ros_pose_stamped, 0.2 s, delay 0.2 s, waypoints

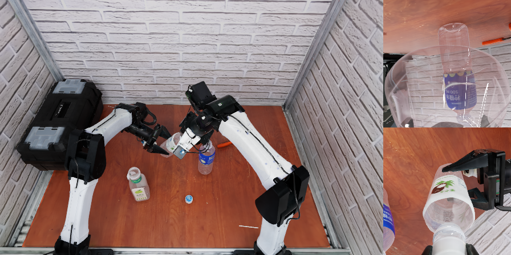R 345 -40 265, 27 41 -87, 41 77 49, 29. L 390 31 130, -28 -86 -43, 92 -36 12, 60. Camera -113 -48 891, 62 -1 -78, 0 -100 2
right_pose: {position: {x: 0.3447, y: -0.0397, z: 0.2648}, orientation: {x: 0.238, y: 0.938, z: 0.238, w: 0.082}}
right_gripper: {position: 0.0286}
left_pose: {position: {x: 0.3896, y: 0.0310, z: 0.1301}, orientation: {x: 0.715, y: 0.450, z: -0.412, w: 0.341}}
left_gripper: {position: 0.0599}

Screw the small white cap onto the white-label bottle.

right_pose: {position: {x: 0.3490, y: -0.0323, z: 0.2550}, orientation: {x: 0.381, y: 0.888, z: 0.252, w: 0.049}}
right_gripper: {position: 0.0216}
left_pose: {position: {x: 0.3884, y: 0.0297, z: 0.1346}, orientation: {x: 0.714, y: 0.448, z: -0.415, w: 0.342}}
left_gripper: {position: 0.0530}
